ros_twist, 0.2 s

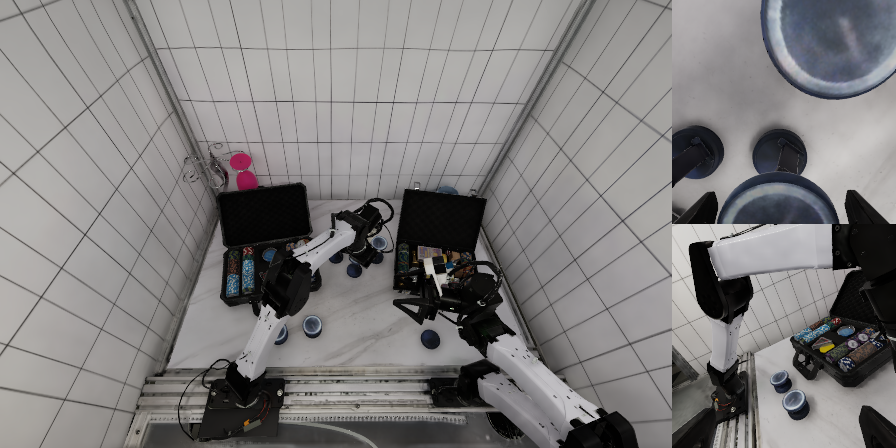R 189 -99 258, 23 97 -1, 91 -22 -36, 92. L 394 -18 93, 20 -13 -97, -63 -78 -3, 77. Camera -122 66 892, 64 -1 -77, -1 -100 0

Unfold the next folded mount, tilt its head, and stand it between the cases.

right_twist: {linear: {x: -0.037, y: 0.035, z: 0.000}, angular: {x: -0.01, y: 0.01, z: 0.18}}
right_gripper: {position: 0.092}
left_twist: {linear: {x: -0.022, y: 0.018, z: 0.086}, angular: {x: 0.00, y: 0.00, z: 0.00}}
left_gripper: {position: 0.078}
